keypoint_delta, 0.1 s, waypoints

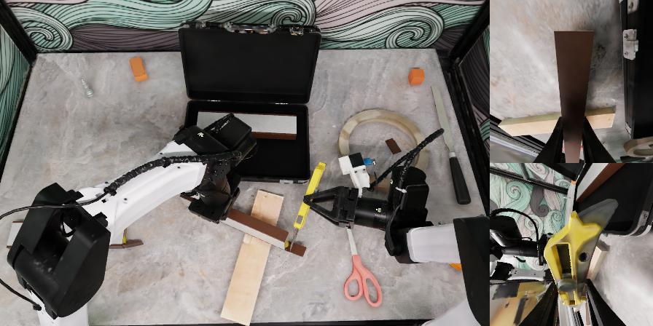R 135 751 287, -94 21 27, 26 96 14, 36. L -45 775 279, 10 99 -4, 44 -1 90, 22. Camera 840, 0 89 45, 100 0 0

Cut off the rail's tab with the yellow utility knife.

R500503500509534505490466495 L501503500485500482504500521
